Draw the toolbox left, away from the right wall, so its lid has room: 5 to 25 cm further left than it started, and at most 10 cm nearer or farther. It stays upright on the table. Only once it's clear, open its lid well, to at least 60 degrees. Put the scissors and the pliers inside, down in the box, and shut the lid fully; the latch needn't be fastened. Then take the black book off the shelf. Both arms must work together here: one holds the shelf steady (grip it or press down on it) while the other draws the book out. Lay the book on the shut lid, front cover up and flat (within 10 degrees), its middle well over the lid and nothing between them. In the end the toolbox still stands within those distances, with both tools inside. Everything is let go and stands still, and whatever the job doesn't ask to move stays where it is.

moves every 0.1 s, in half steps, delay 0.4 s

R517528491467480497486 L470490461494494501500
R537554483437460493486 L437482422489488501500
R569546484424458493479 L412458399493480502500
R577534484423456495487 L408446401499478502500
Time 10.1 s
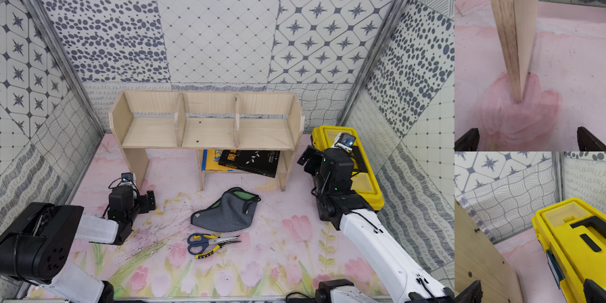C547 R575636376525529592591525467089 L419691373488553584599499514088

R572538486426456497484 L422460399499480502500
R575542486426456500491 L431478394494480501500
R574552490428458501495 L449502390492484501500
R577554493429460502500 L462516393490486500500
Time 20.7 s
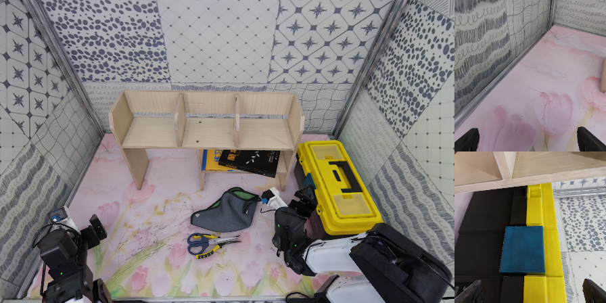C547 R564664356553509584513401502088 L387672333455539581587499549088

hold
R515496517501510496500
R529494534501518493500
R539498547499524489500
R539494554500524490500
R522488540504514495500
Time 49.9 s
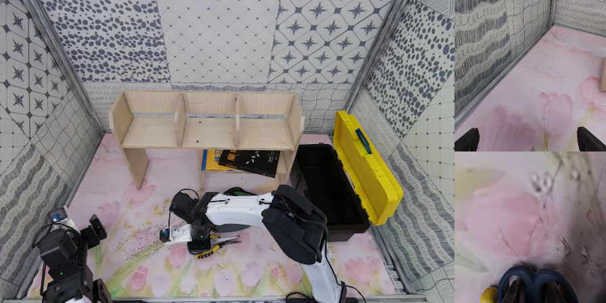C547 R474699327479598497487500599021 L387672333455539581587499549088

R513528503499500494489
R512528502499500494489
R521506496497500490490
R527482491494500488490
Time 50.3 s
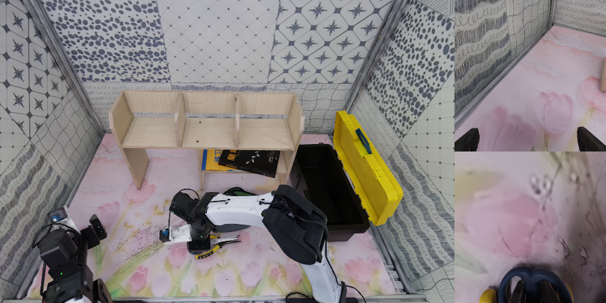C547 R474699327478597497487500599012 L387672333455539581587499549088

R528458494494500488490
R525434494496500489490
R509408502498500496490
R491388511503500505490
R487402513505500509490
R493422509505500509490
R499440504504500508490
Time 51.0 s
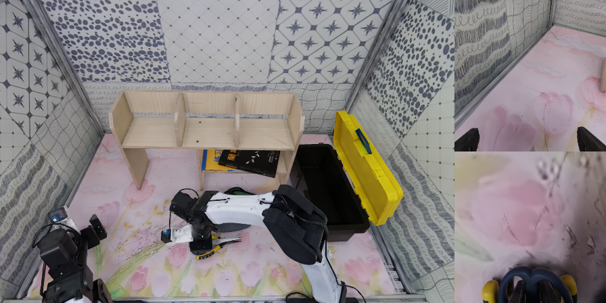C547 R477699326483598495487502599012 L387672333455539581587499549088

R498448503504500508490
R495446506505500509490
R491450508505500509490
R491464508504500508490
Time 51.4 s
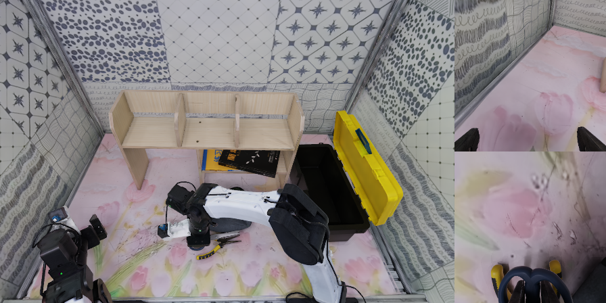C547 R476691327484599495487503599012 L387672333455539581587499549088

R495486503
R501504498
R502508497
R501508498
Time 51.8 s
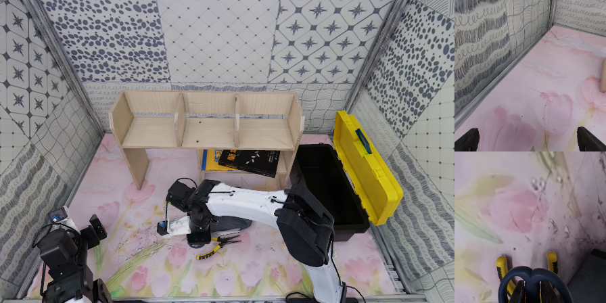C547 R475686327481598497487501599012 L387672333455539581587499549088

R501508498
R501508498
R501508498
R501508498
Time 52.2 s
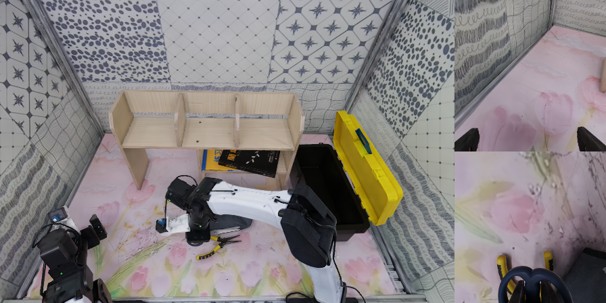C547 R475684327480598497487500599012 L387672333455539581587499549088

R501508498
R501508498
R501508498
R501508498
R500506497
R498504499
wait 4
R557486502501524496490
R613466506501548493490
R659442506503562492490
R664408516511568496490
R660402515514566498490
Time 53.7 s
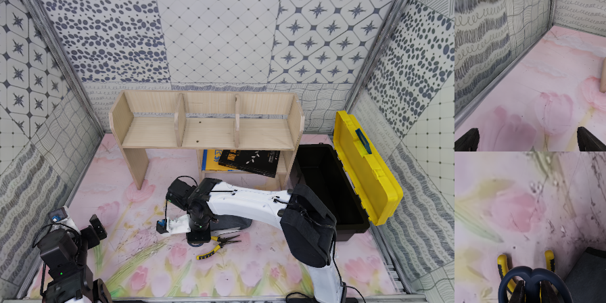C547 R476685327481598497487500599012 L387672333455539581587499549088

R664418506511564493490
R669434499506562489490
R673438498504562488490
R671438498506560489490
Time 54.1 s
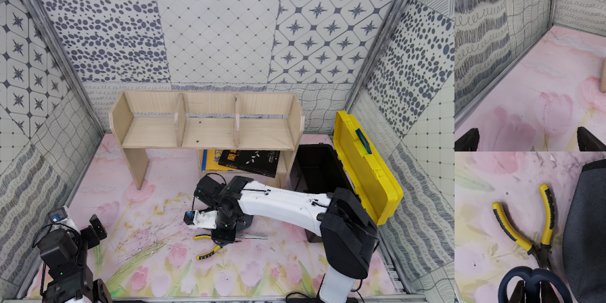C547 R498679328484599502514501599012 L387672333455539581587499549088

R670438495506558489490
R665438498506556489490
R661440500506556489490
R648444513507556491490
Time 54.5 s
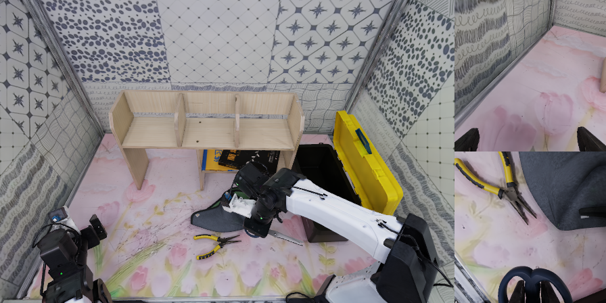C547 R523667330487599510545497589012 L387672333455539581587499549088

R636440529511556493490
R618446551513554493490
R606456566513552493490
R582474586509548492490
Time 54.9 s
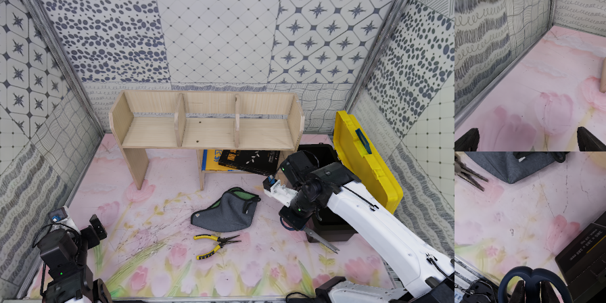C547 R549659332493598516573494568012 L387672333455539581587499549088

R570486602509548492490
R552492621512546492490
R545494633515546491490
R539494644519540492490
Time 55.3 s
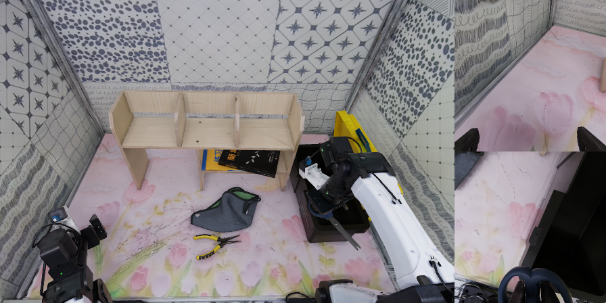C547 R568653340501598520591491540012 L387672333455539581587499549088

R538496648523536493490
R541518612523526493490
R547540576522518492490
R549566541516512492490
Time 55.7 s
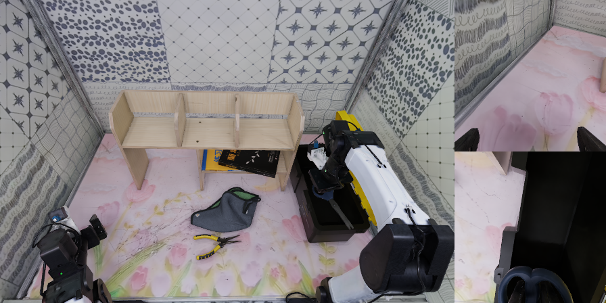C547 R574656358507598517597489522012 L387672333455539581587499549088

R548590530511508493490
R543600529511504493490
R539602534511502493490
R533592536512500494490
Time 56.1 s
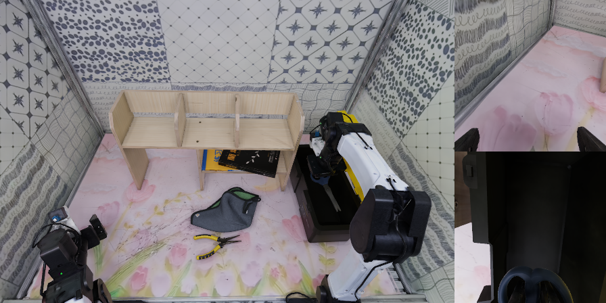C547 R579663373510597522599488510012 L387672333455539581587499549088

R529582541513500493490
R523578529509500495490
R520580516504500495490
R517550511504500495490
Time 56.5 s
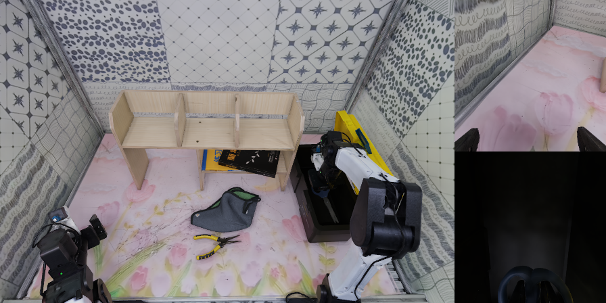C547 R585682372511598519599487507012 L387672333455539581587499549088

R513522513507500495490
R510498516508500496490
R508498512507500495490
R508498506
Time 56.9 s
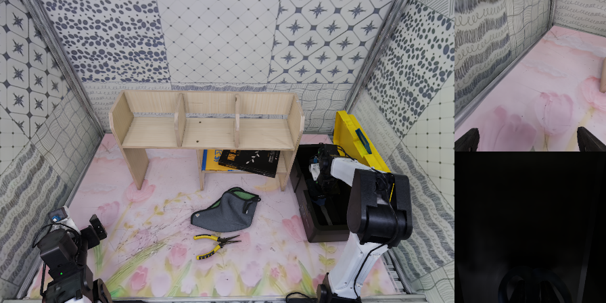C547 R587696373511598518599487507012 L387672333455539581587499549088

R508498503
R506498502
R504498501
R504498501
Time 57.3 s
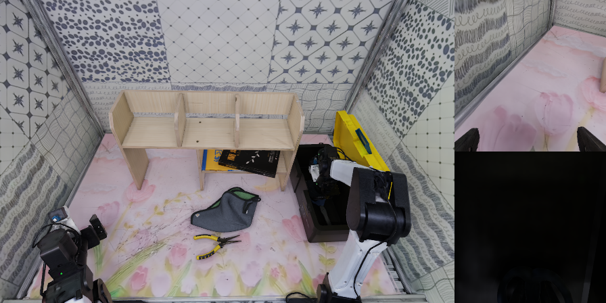C547 R588698375512597520599487507012 L387672333455539581587499549088

R506498499
R504498498500500497514
R504498498500500497510
R503498500500500497508
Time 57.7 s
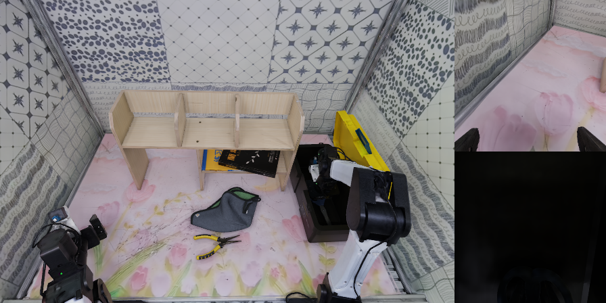C547 R588698375512597521599487507012 L387672333455539581587499549088

hold
R497500498
hold
R487454474490502503500
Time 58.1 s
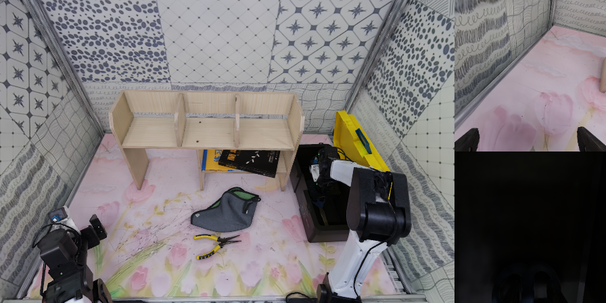C547 R589698375514597521599485506022 L387672333455539581587499549088

R477408448481502505500
R471358446483504505500
R466322463493504502500
R457314474500500500500
R453324473497498500500
